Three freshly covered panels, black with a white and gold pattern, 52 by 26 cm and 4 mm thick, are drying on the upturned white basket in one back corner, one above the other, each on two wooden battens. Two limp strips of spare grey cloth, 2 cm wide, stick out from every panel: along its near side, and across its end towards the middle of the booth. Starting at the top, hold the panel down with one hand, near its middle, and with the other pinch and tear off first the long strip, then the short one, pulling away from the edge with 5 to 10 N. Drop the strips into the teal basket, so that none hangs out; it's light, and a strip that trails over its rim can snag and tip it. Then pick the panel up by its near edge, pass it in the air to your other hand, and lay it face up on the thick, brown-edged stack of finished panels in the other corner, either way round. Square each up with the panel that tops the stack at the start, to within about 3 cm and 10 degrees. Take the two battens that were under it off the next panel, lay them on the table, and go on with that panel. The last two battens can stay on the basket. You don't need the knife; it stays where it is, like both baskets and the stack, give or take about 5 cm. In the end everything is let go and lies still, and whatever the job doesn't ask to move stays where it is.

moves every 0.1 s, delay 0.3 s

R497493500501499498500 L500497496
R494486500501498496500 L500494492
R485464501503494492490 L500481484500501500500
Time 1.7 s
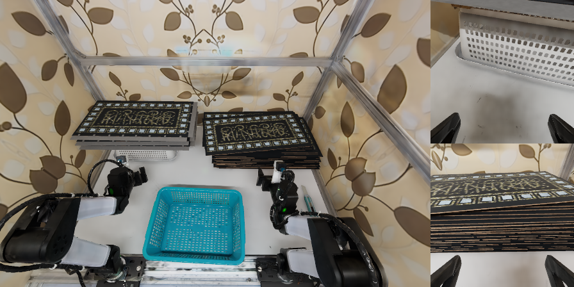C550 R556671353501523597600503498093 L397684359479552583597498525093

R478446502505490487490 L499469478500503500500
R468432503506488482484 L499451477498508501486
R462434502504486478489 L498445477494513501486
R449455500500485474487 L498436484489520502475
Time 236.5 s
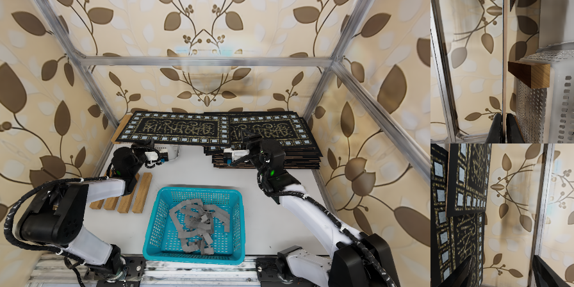C550 R522632366467520592494402519064 L427655382523515596495599486004

L557451500515491495497
L538458502514491494497
L523462503512491493497
L508462504512493492497
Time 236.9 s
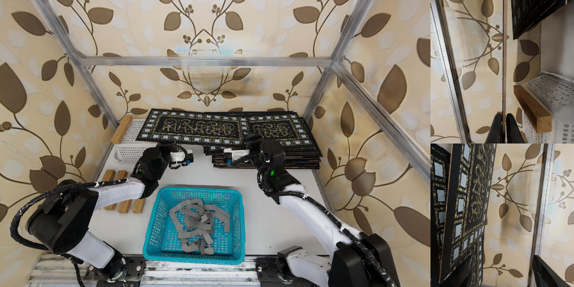C550 R522632366467520592494402519064 L453650378521514597491599488004

L501460505513494491497
L499461505514496491497
L502462504514497491497
L504462504514499490497
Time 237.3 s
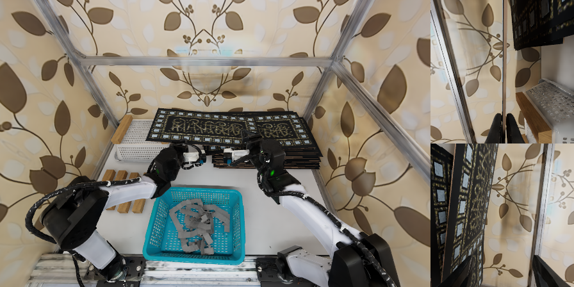C550 R522632366467520592494402519064 L462649378517515597488598487004

L504462504514499490497
L503462503514499490497
L503463502513500490497
L502465501513500491497
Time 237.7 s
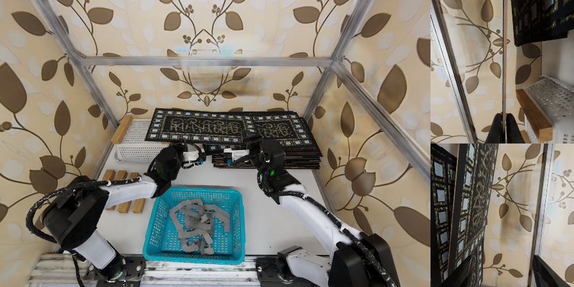C550 R522632366467520592494402519064 L461649378514515598488598487004

L502470500511500492497
L502476500509501493497
L502482499507501495497
L502487499505501496497
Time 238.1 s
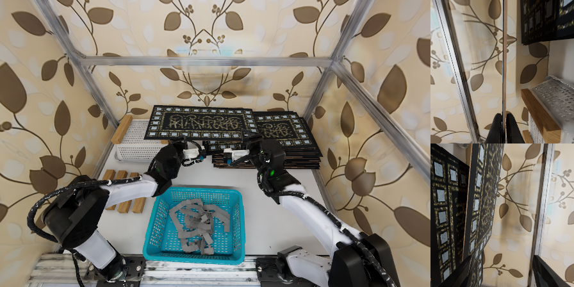C550 R522632366467520592494402519064 L461645379513509599491599492004

L502491499503501497497
L501495499
hold
hold
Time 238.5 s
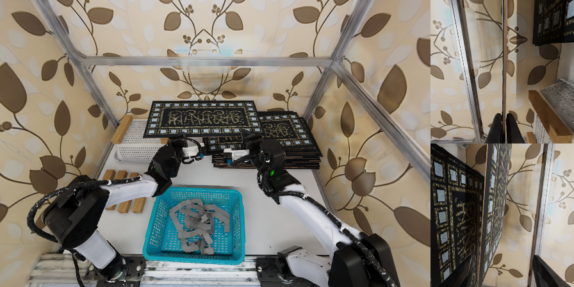C550 R522632366467520592494402519064 L461640379513503599495600498004

hold
R500503503502500501500
R499506507503501502500
R497513516507501504500
R496523522510501507500
R495528526511501508489
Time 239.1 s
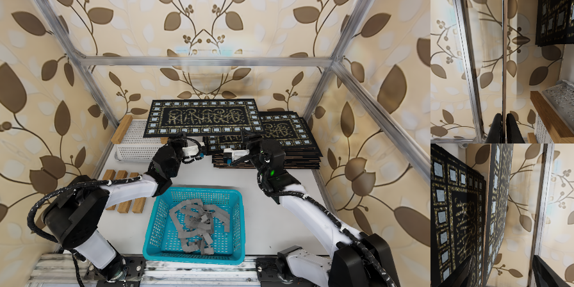C550 R522632366467519593494402518064 L461640379513502599496600499004

R496523528513501509489
R495506528514501508480
R494497527513501507485
R495489521510500505486
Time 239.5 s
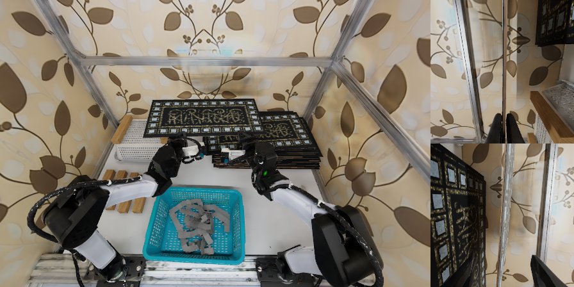C550 R520641374467514594498401514057 L461640379513502599496600499004

R496485517509500504493
R499488508506500503463
R500495504503500502466
R501500502501500501486
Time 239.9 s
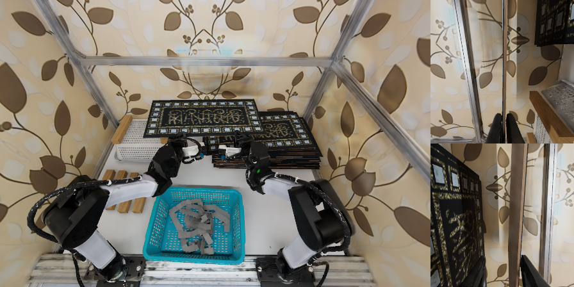C550 R518645382468505594503400506036 L461640379513502599496600498004

R501501502
R501502502
R501502502
R501502501 L501500500500500500527
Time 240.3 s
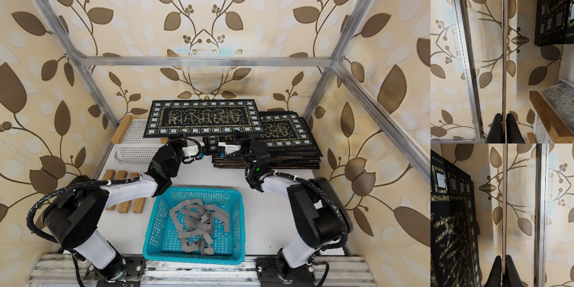C550 R517642383468501595504400503004 L461640379513502599496600498004

L501499500501500500527
R501498500 L501501497500500501524
R501494500503501499497 L500509494498500503505
R508495500503501498497 L498511482498500504517
R515497501503501498497 L497513472497500504515
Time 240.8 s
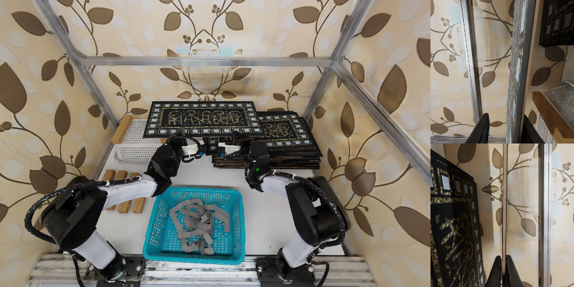C550 R517644384467503594506400505004 L461637379513500599499600501031

R537502502502501498497 L490516462496500505520
R557506504502502498497 L483519460495499506513
R577510504502502497497 L468520464495497507510
R583509503503501498497 L455522469494496508500
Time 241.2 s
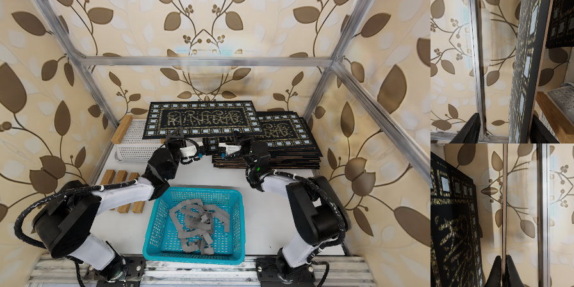C550 R518644384464502593506400504004 L461634374515496599501600503052

R574503501505496500497 L453535476490496511500
R563496499508490501497 L453545482486496513500
R557492499510488501497 L468551490484498515500
R553488501511486500497 L481558495482500515500
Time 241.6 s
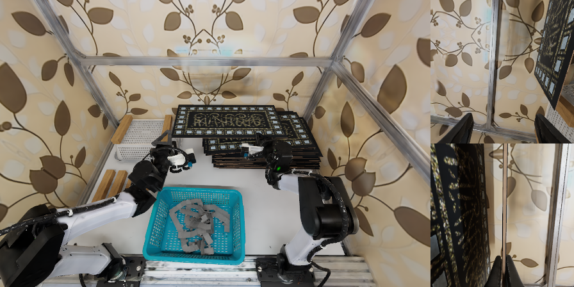C550 R548652387475508596502400509004 L452625360516487598509599512065

R542485503512486499497 L495563502480501516500
R535486503512488498497 L500565506479500516500
R515489500511489499497 L502563507480499515500
R501493499508490499497 L501561507481499514500
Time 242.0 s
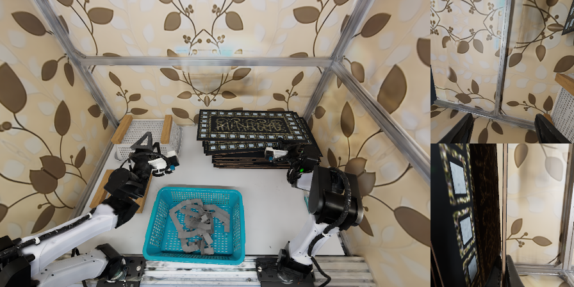C550 R574660387474509596503401511004 L440620354513482598510598517065

R489490499507490500497 L500559507482499513500
R488484500507492500497 L500559506482499513500
R491481501506494500497 L500554506483498513500
R493482501506496500497 L500542505486499511500
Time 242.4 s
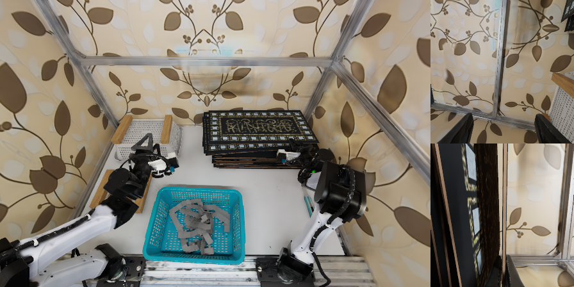C550 R584663388470505595502400506004 L440622354514485598508599514065

R494484501505496501497 L499526503491499508500
R494485501504497501497 L499515501494499505500
R495487501503497501497 L500509500497499503500
R497491500 L500504500
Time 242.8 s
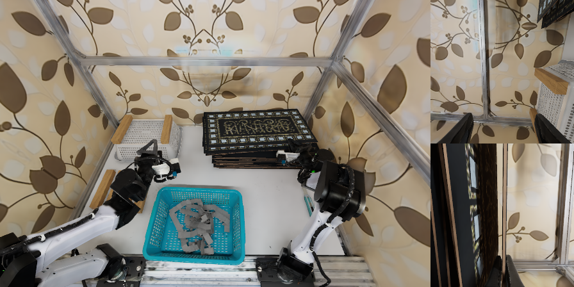C550 R583662388467503594501400504004 L440633356515497599500600503065

R497494500
R498496500
R499497500
R499497500
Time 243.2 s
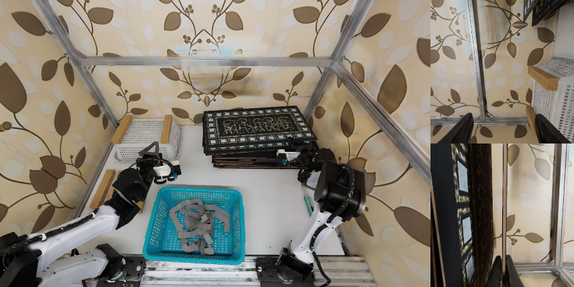C550 R582659388465501593501400501004 L440637356515502599496600499065

R499497500
R500497500
R499497500
R500497500
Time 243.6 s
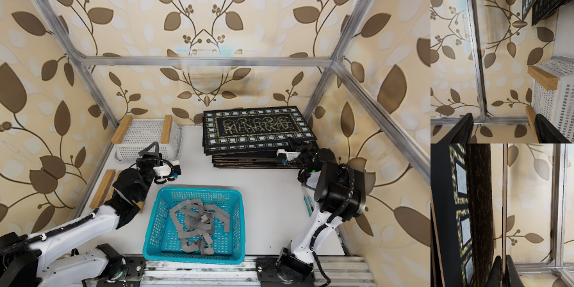C550 R582659388464500593502400501004 L440637356514502599496600499065

R500497500
R500498500
hold
hold
hold
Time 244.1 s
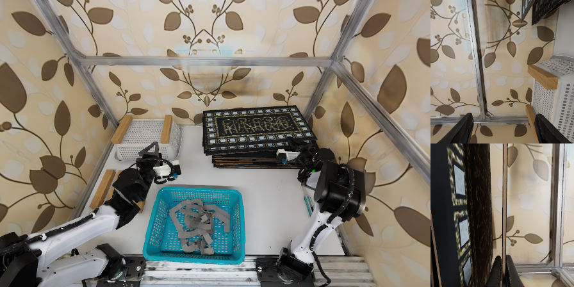C550 R582659388464500593502400501004 L440637356514502599496600499065

hold
hold
hold
hold
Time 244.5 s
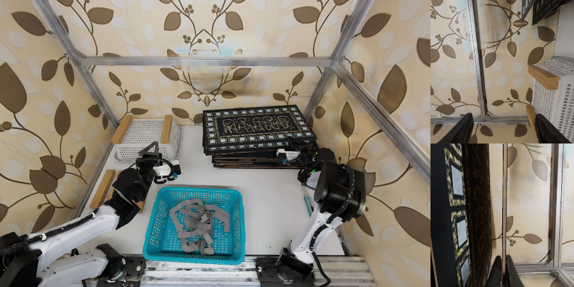C550 R582658388464500593502400500004 L440636356514501599496600499065

hold
R500505499499501500497
R499508497498501500497
R497514495496502500497
R496521492494502500497
R496523491493502500497
R496522492493502500497
R498515494495502499514
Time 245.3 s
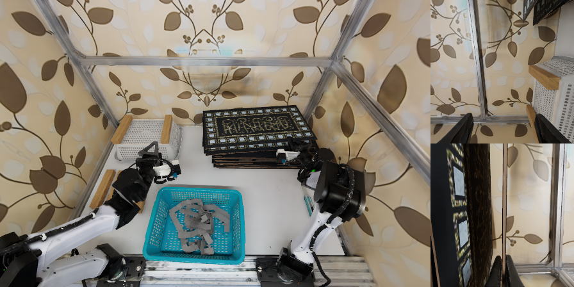C550 R581659388464501593501400501004 L440636356514501599496600499065

R499509495496501499500
R499507496496501499507
R499511496493500500500
R499515496489501499504
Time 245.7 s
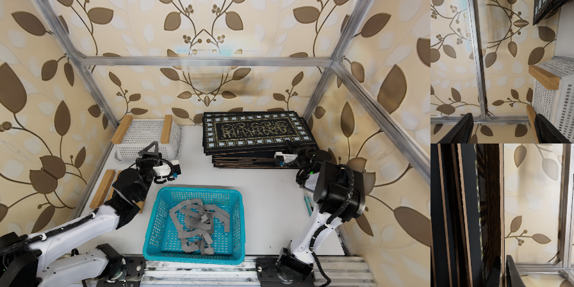C550 R580663386466505594501400506011 L440636356514501599496600499065

R500517496486502498506
R500516497480504496510
R501516498475506494507
R502517498471507493509
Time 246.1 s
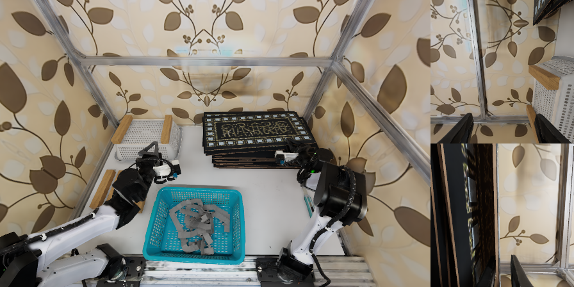C550 R580661386466507594501400508017 L440636356514501599496600499065

R502523496468508493506
R502531493465508494509
R502537490463508494506
R502537487462508494509
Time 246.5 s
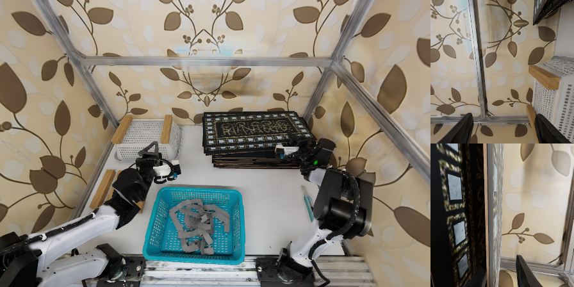C550 R580655387473522594496403522029 L440636356514501599496600499065

R501534485463508493506
R501531482468506494505
R501532480473504496500
R502535467478502498500
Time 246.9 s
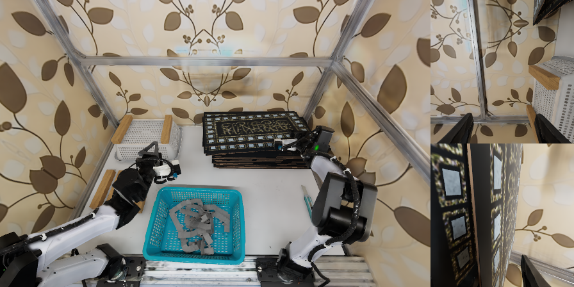C550 R581655389483546587494411546040 L440636356514501599496600499065

R503534456483500499500
R503528454488499499500
R502523457491498500500
R503518469492498500500
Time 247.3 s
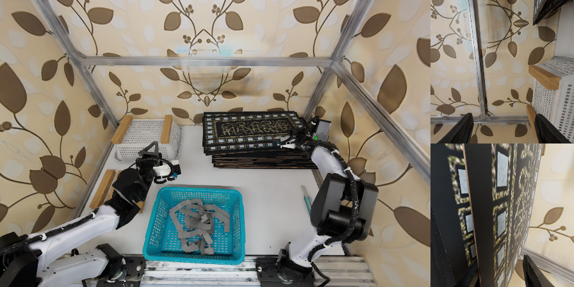C550 R581657386490562578493421561043 L440636356514501599496600499065

R500522475491497501500
R496520473489497503500
R496515467488497503500
R496508462488497504500
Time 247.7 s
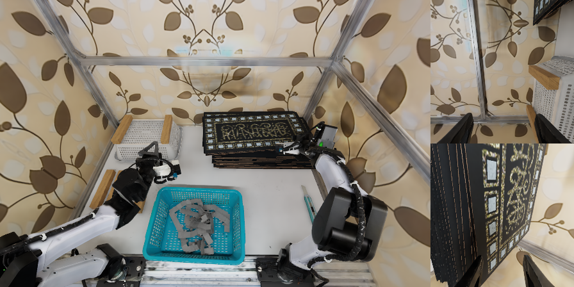C550 R582653377493561579492421560043 L440636356514501599496600499065

R496505461488497504500
R495511466487497504500
R495517473487496504500
R495523481488496504500
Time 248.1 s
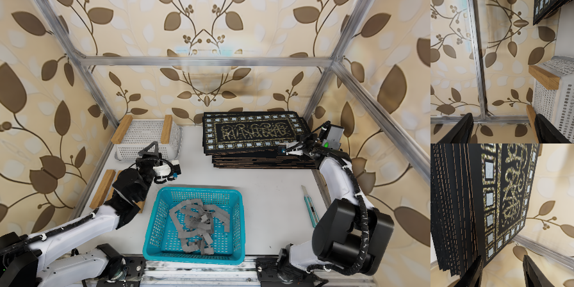C550 R582647372494560580491420560043 L440636356514501599496600499065

R497525485489497504500
R497525488490497504500
R497524489490497504500
R498524489490497503500
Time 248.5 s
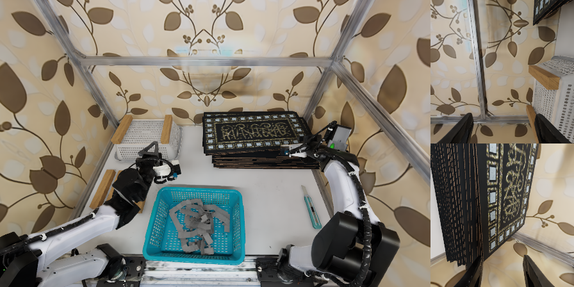C550 R582644367493562578491422561043 L440636356514501599496600499065

R498524490491497503500
R498521492492497503500
R497519494493498503500
R498516496494499502500
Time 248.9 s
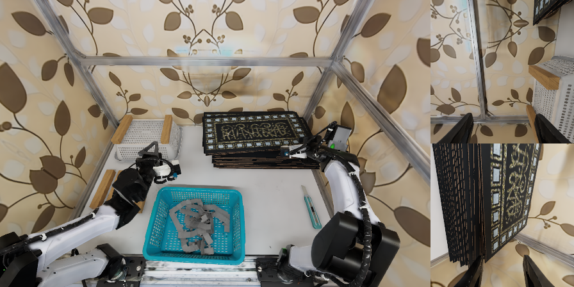C550 R582645366492564577491423563043 L440636356514501599496600499065

R499512498496499502500
R499506499
R500503500
hold
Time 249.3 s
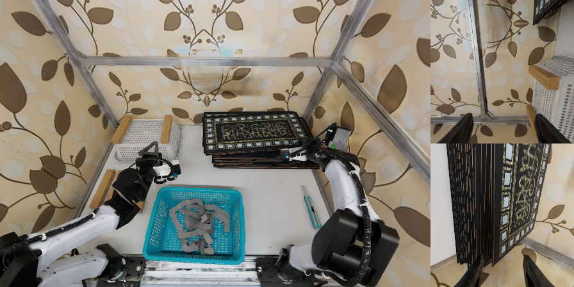C550 R581649364489568573492426567043 L440636356514501599496600499065

hold
hold
hold
hold
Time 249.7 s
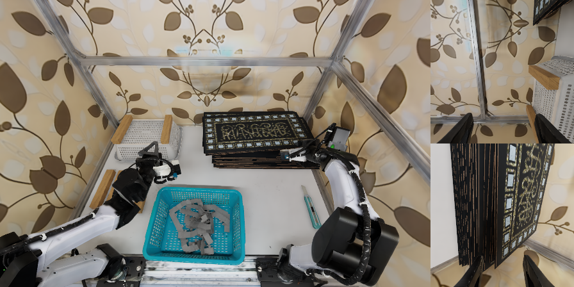C550 R581650364488568572492427568043 L440636356514501599496600499065

hold
hold
hold
hold
